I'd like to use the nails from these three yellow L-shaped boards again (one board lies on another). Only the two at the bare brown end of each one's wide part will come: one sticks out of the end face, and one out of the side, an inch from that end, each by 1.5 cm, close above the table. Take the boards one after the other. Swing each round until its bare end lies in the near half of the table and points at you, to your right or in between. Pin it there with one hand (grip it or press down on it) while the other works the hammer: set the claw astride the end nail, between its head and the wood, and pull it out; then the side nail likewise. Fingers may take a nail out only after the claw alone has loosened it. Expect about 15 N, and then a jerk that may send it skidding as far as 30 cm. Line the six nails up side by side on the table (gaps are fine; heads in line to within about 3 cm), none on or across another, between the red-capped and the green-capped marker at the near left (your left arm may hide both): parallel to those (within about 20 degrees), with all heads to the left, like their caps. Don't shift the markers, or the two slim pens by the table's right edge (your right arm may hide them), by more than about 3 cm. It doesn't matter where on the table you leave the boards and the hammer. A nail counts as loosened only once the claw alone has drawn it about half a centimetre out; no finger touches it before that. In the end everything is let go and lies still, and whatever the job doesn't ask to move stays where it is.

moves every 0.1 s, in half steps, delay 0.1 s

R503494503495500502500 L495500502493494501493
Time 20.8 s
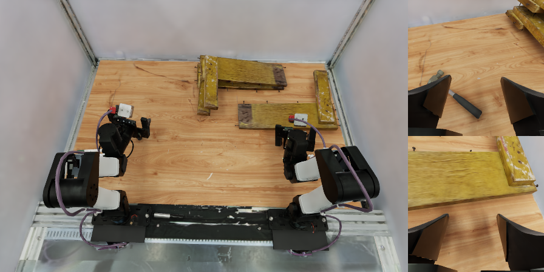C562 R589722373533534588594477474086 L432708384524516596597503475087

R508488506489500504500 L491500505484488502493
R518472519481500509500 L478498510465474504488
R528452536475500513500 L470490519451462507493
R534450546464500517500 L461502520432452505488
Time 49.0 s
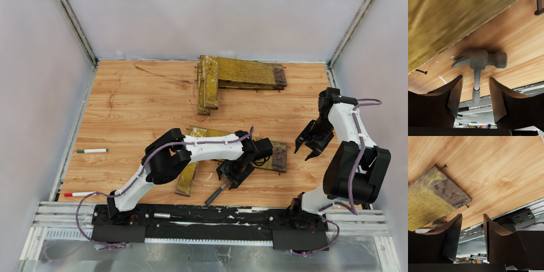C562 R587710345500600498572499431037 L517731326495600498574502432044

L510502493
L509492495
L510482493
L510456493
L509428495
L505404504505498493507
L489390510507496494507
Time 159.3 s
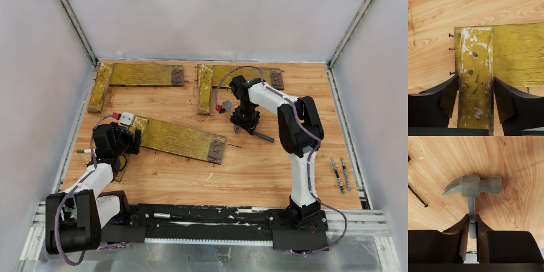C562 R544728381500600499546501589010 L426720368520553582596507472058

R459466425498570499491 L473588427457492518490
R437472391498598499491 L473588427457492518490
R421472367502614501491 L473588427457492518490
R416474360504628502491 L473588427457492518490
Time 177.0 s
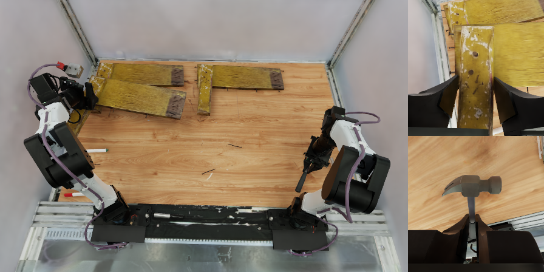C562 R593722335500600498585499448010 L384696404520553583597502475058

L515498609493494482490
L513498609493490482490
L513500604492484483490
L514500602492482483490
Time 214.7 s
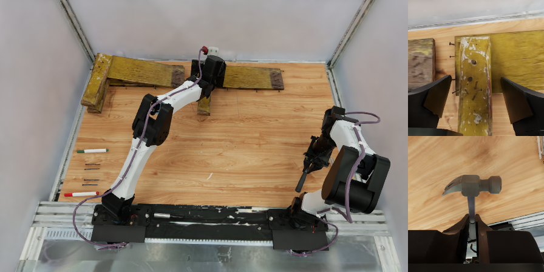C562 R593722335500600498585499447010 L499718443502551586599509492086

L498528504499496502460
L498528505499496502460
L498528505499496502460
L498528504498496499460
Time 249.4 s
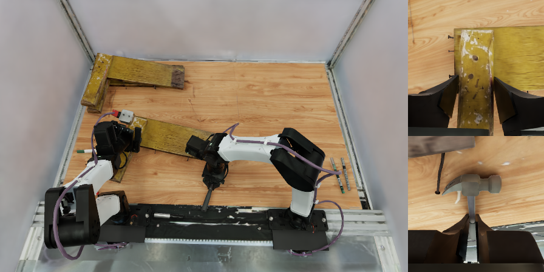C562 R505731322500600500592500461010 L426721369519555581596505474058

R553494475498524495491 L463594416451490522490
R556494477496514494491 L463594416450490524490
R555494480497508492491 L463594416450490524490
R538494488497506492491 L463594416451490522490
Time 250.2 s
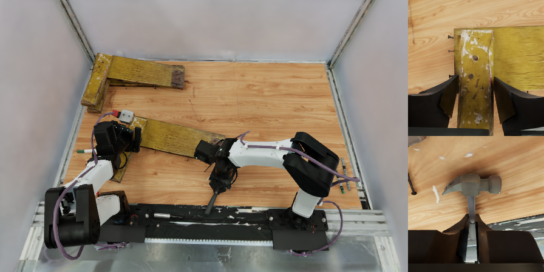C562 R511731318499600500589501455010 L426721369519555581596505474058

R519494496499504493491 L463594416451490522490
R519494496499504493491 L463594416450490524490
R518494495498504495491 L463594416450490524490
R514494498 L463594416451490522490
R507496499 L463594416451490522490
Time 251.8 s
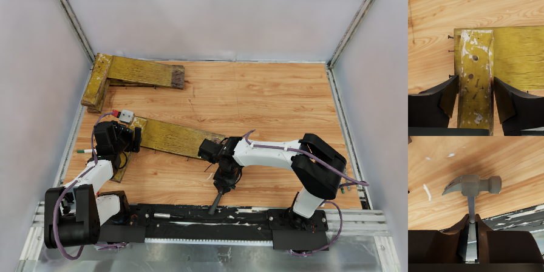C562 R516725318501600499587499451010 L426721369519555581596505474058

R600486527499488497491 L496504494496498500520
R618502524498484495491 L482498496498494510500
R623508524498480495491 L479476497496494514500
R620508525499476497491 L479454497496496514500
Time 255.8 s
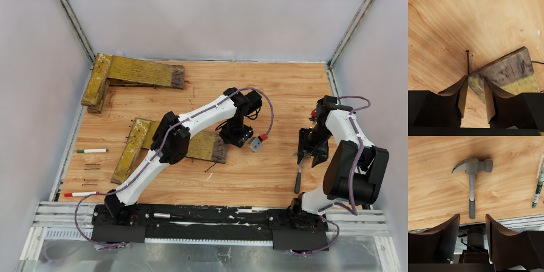C562 R591717341500600497596499471045 L522726368511598483435495424026

R498480504 L508486501
R497488501 L507486503
R498496499 L505486502
L504486500
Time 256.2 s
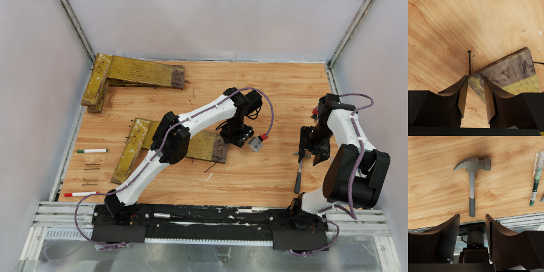C562 R591714341500600499596499471045 L522726369512598484435496424026

L504488500
L503490499
L503496499
hold
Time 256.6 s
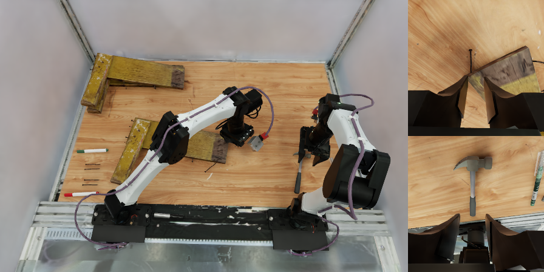C562 R591714341500600499596500471045 L522724369513598485435497424026

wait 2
L506504496
L511506494
L514508493
L517512492496498500500
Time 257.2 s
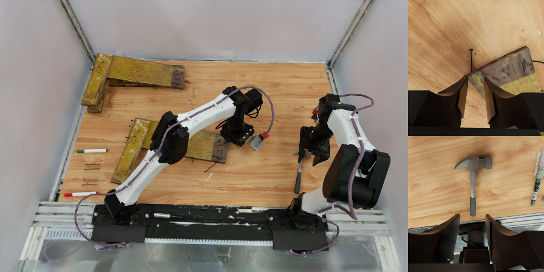C562 R591714341500600499596500471045 L523723369514598486435498424026

L518518488
L518526484494500504500
L511546476490502509500
L505564469487502514500
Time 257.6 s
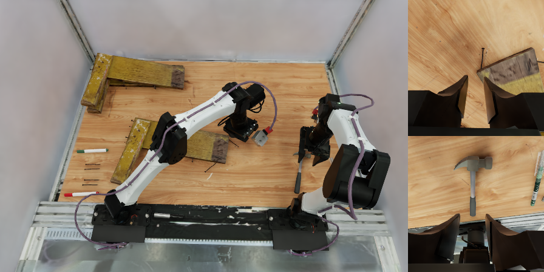C562 R591714341500600499596500471045 L527718371521597489436505423026

L504566471486502516500
L506562476488502512500
L506558476490502513500
L500556476490500513500
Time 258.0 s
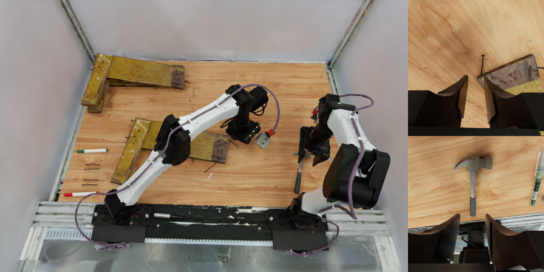C562 R591714341500600499596500471045 L529721370519597487436503423026

L499560478491500511500
L494564480490500513500
L491566481490502513500
L493566482491502511500
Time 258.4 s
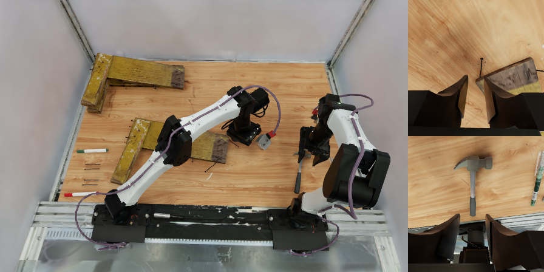C562 R591714341500600499596500471045 L529722369519597487436502423026

L493572482491502511500
L494574484491502511500
L498566486494502508500
L499564487495502507500
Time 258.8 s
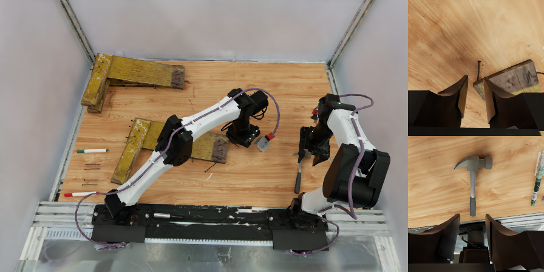C562 R591714341500600499596500471045 L529725368517597486436500423026

L498566486494502508500
L499558487495502507500
L502552490496502505500
L499556488495502507500
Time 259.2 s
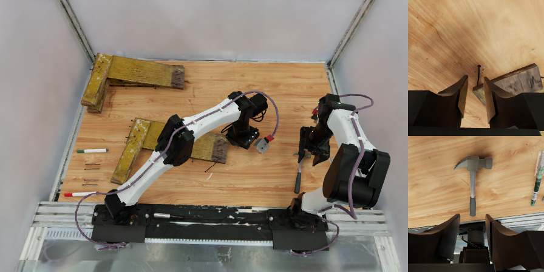C562 R591714341500600499596500471045 L529729368517597485436500423026

L498558486495502507500
L496560485495502507500
L496560485494502508500
L500500500500500500500
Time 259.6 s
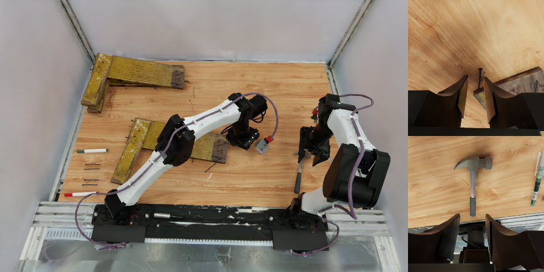C562 R591714341500600499596500471045 L529731368517597486436500423025

hold
hold
hold
L500502500500500500475
L500502500500500500475
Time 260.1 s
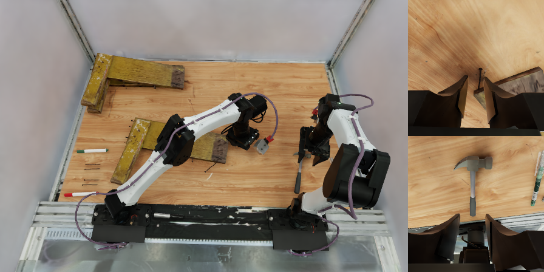C562 R591714341500600499596500471045 L529731368517597486436500423015

L500502500500500500485
hold
hold
hold
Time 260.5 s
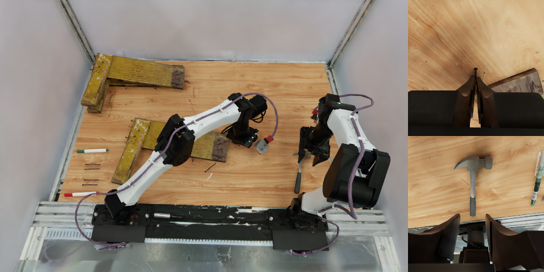C562 R591714341500600499596500471045 L529730368518597486436500423002

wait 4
L501500498
L503496497
L511492490
L521488483
L532484473
L533490460
L525498454493500510499
L512508453491498516499
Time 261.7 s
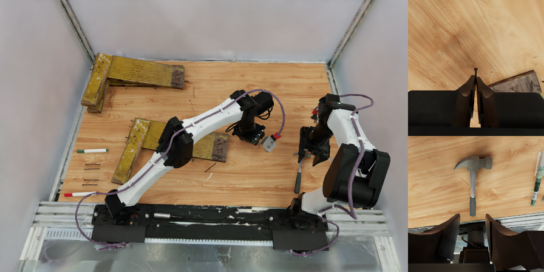C562 R591714341500600499596500471045 L537720366525596490436509424002

L491506457490492517499
L468498458488486521499
L435494460486466522499
L416482467488446517499
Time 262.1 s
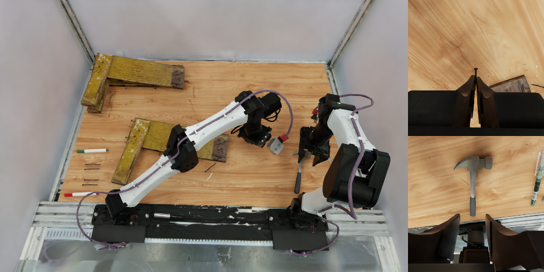C562 R591714341500600499596500471045 L538719362522597488439504421002

L391470474491424509499
L401448496505408493499
L408452510512398488499
L401472515510392491499
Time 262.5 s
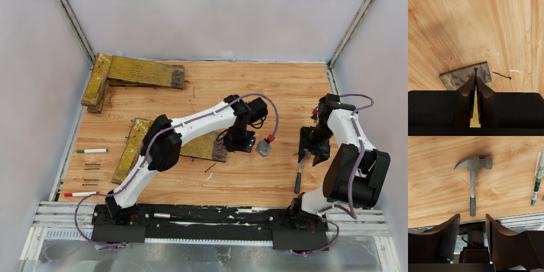C562 R591714341500600499596500471045 L517714353518598488470494405002

L396492513507390494499
L390502506503390497499
L387502503502390496499
L387494503504390495499
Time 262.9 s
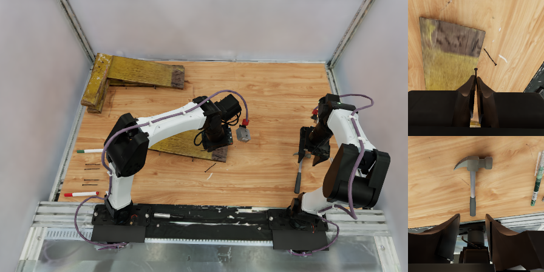C562 R591714341500600499596500471045 L497712350522598499520495402002

L385492502504390495499
L382496500503390497499
L378500498503390497499
L376504498503390499499
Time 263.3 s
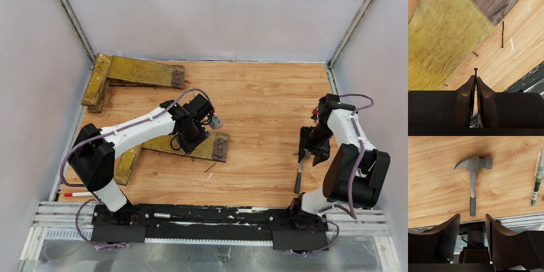C562 R591714341500600499596500471045 L479709347522597511566493425002

L373504494502392501499
L373504494502392501499
L368506492499392502499
L362510485497392503499
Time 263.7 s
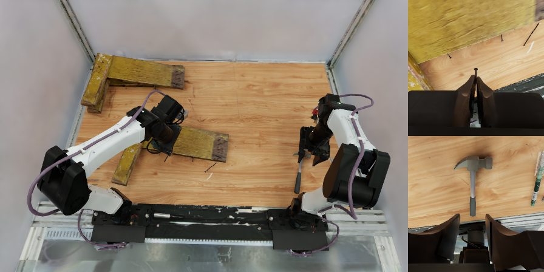C562 R591714341500600499596500471045 L461707345518595524594491468002

L358512479494394504499
L358514474493396506499
L358516470493398506499
L359516468491400505499
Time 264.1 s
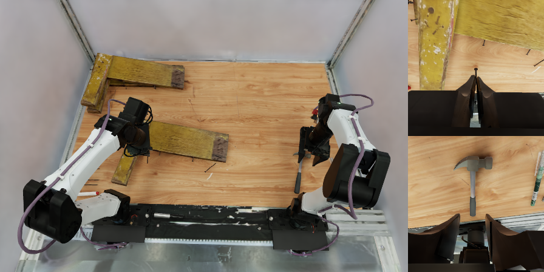C562 R591714341500600499596500471045 L441705344507595532597487520002

L358516465491400505499
L360516466489402504499
L362518465489404504499
L365520464488404501499
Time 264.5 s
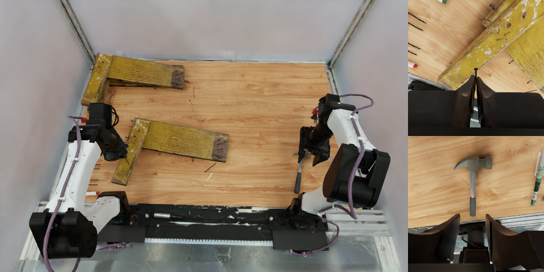C562 R591714341500600499596500471045 L420705341491594533573484566002

L368520463488406501499
L369520464491406500499
L372524467491410500499
L371524476493410501499
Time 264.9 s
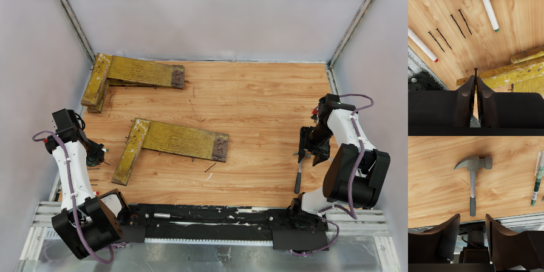C562 R591714341500600499596500471045 L402706336479595523531484594002

L389538488497428503499
L408550496499442506499
L437574503499464508499
L462598501497480507499
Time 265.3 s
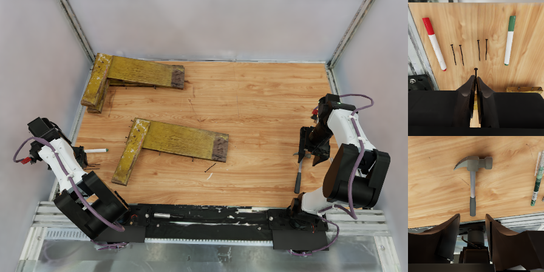C562 R591714341500600499596500471045 L389711334473595516500483599002

L477602498494488504499
L477590498495492507499
L472564503496494509499
L474550504496494509499
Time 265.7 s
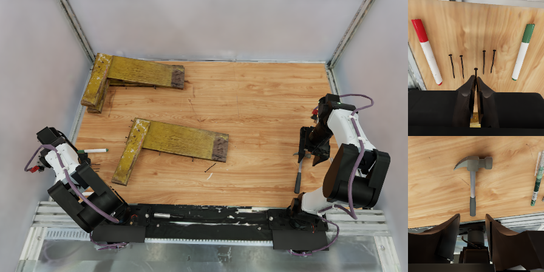C562 R591714341500600499596500471045 L389724334474595515498484599002

L478536499494494508499
L483532495493494506499
L487528490492494503499
L490524487490494502499
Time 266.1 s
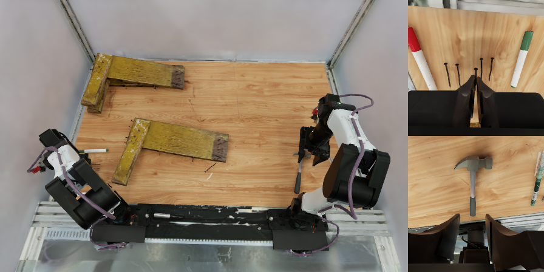C562 R591714341500600499596500471045 L387726336471594517497482598002

L493524486490496502499
L494522484490496502499
L494522484488494501499
L494520484488496501499
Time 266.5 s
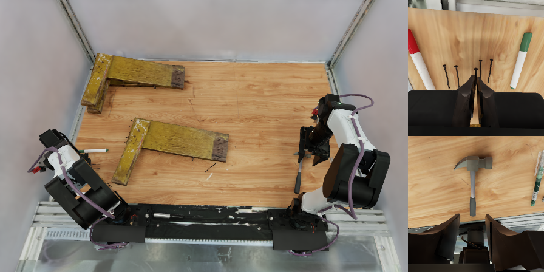C562 R591714341500600499596500471045 L387727336471594517497482598002

L495518487491496500499
L496512489493496501499
L498506495
hold
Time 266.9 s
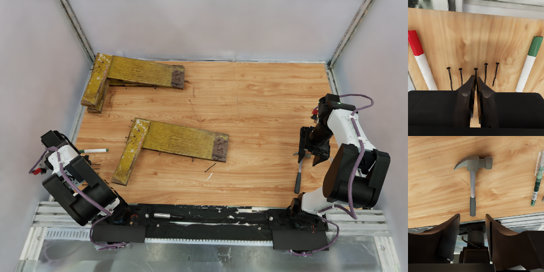C562 R591714341500600499596500471045 L386729334470595512495486599002

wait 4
L502502501
L502504501
L502506501
L502508501
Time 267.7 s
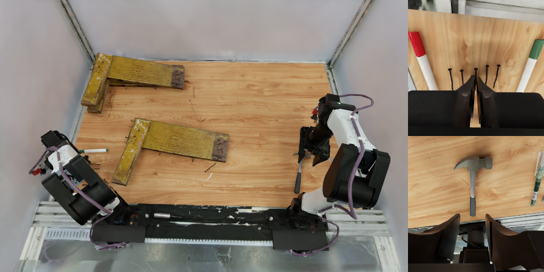C562 R591714341500600499596500471045 L386730334470595511495486599002

L502506501501502498514
L502504501501502498510
L501502503503502499508
L501500503
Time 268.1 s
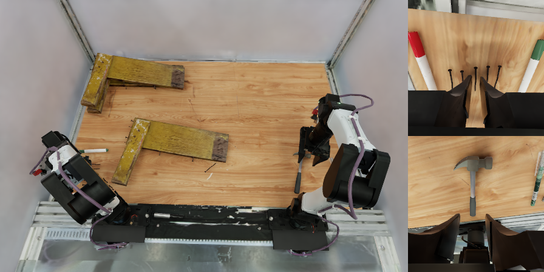C562 R591714341500600499596500471045 L386730334470595511495487599012

hold
hold
L502486501
L504472502
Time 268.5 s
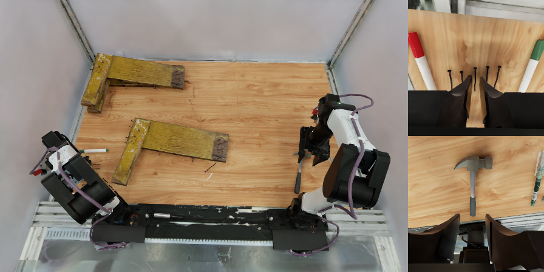C562 R591714341500600499596500471045 L386731334470595512495486599011

L519440502501512498500
L531408503499522497500
L568394508499548497500
L610402509494572493500
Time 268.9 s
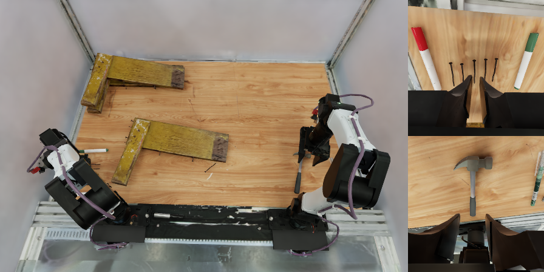C562 R591714341500600499596500471045 L388721336469594516501484599011

L655434496485590489504
L672452487480596487500
L674466483479598488505
L669470485480596491500
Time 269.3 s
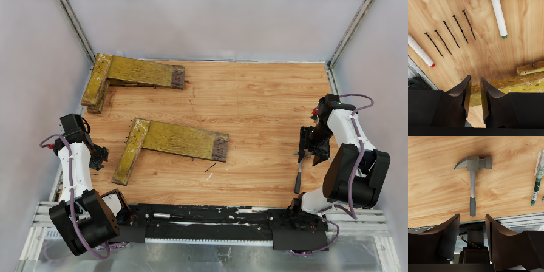C562 R591714341500600499596500471045 L412713338483596524549487586015

L665476488481592494500
L662478491484590497500
L657486495483584499500
L655490501487582501500
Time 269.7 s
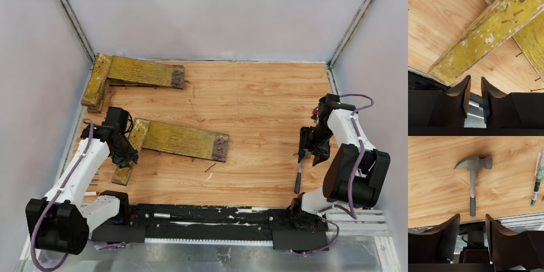C562 R591714341500600499596500471045 L438711336498598521588492547016

L653496505488582501505
L659498511491584500505
L664502516494586499505
L667508519494592499500
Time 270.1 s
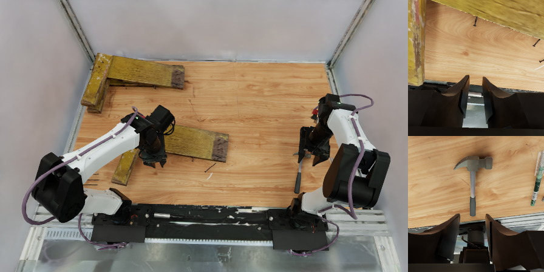C562 R591714341500600499596500471045 L461713336502599511600498504021

L666516517496596500500
L662522515495598502500
L652534513495598502500
L644542511494598504500
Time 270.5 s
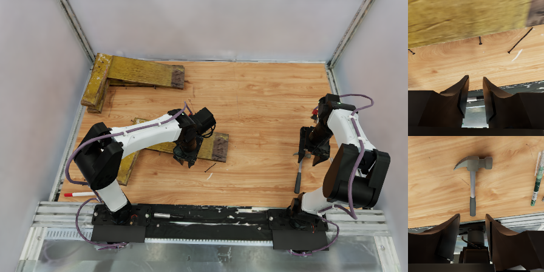C562 R591714341500600499596500471045 L486718339503600506591500458022

L606538508497580503500
L577530504497564501500
L538508499498540499500
L521492503499524497500
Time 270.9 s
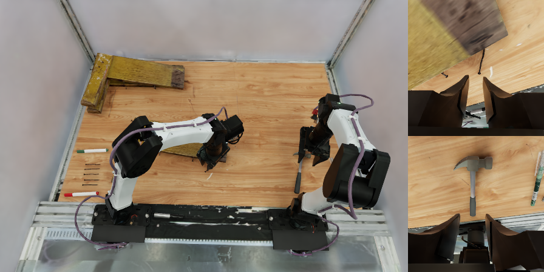C562 R591714341500600499596500471045 L499726340502600503572501430022

L514488502499514497500
L511488500499508497500
L512488499499506497500
L510490498
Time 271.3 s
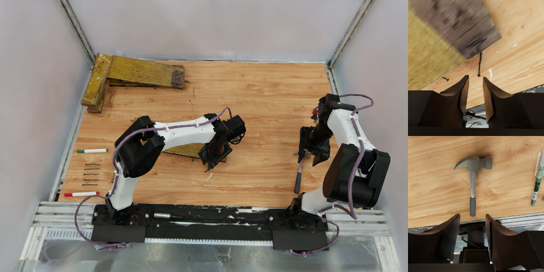C562 R591714341500600499596500471045 L500726341503600503569500428022

L508492497
L502496495
L497500492
L496500494
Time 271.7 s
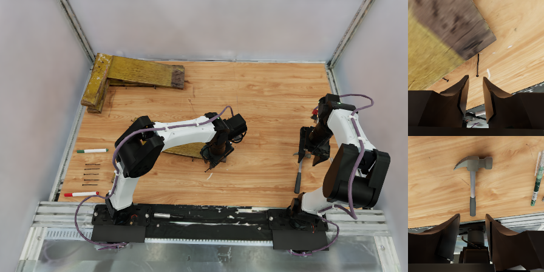C562 R591714341500600499596500471045 L501725341504600503568499426022

L496500498
hold
hold
hold
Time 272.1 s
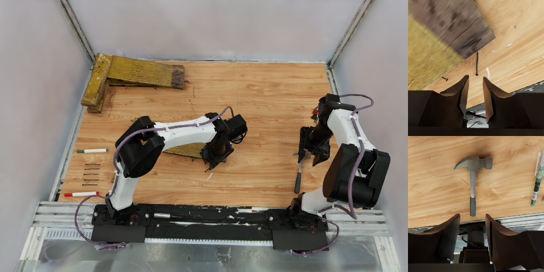C562 R591714341500600499596500471045 L501725341503600502567499426022

hold
L500506500
L499512497
L499514497
L499520497
L500526496
L498528495
L496532494
L498532495
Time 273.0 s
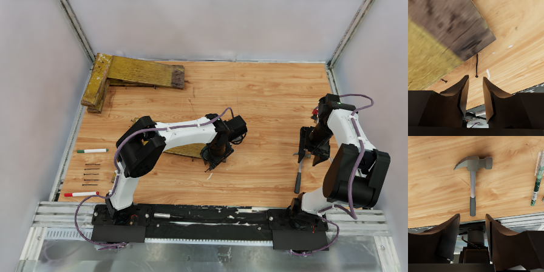C562 R591714341500600499596500471045 L501727341503600502567499426022

L499528497
L499530497
L499530497
L497528497
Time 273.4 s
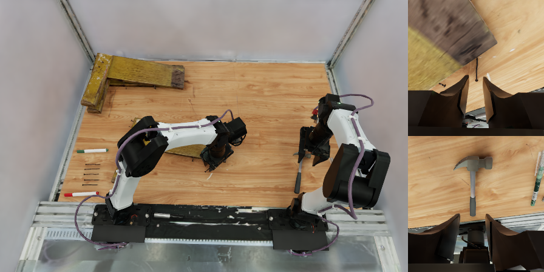C562 R591714341500600499596500471045 L501729341503600502567499426022

L497530497
L497530497
L497528497
L497530497
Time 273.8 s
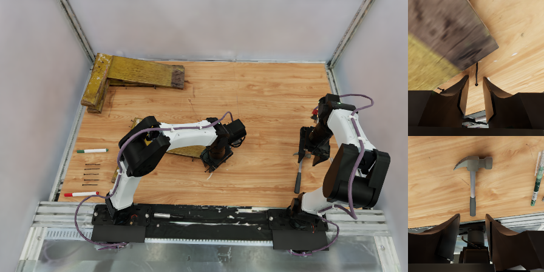C562 R591714341500600499596500471045 L501731341503600502567499426022

L500500500
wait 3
L500500500500500500478
L500500500500500500478
L500500500500500500487
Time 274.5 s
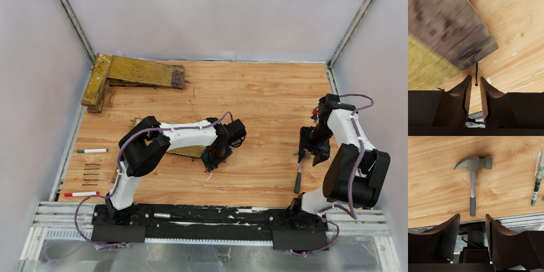C562 R591714341500600499596500471045 L501731341503600502567499426002

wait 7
L498498499
L497494497
L491484491
L484472486
L478454481
L474434475
L455418478501504498499
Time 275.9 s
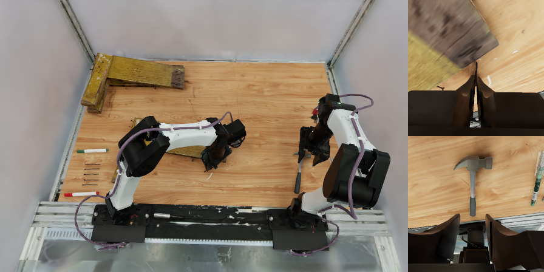C562 R591714341500600499596500471045 L500729339502600501567499426002

L438412481502506496499
L392424492501514498499
L353438500499522502499
L317452513499528502499
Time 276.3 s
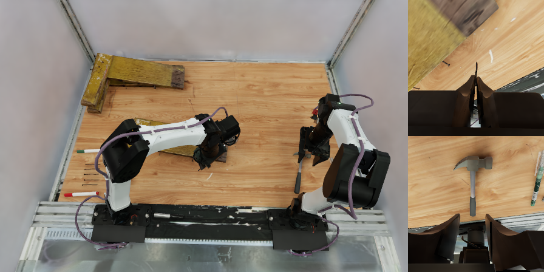C562 R591714341500600499596500471045 L489718337505600502563499422002

L303460520499534502499
L301468519500542500499
L305472516500548500499
L305478514498552499499
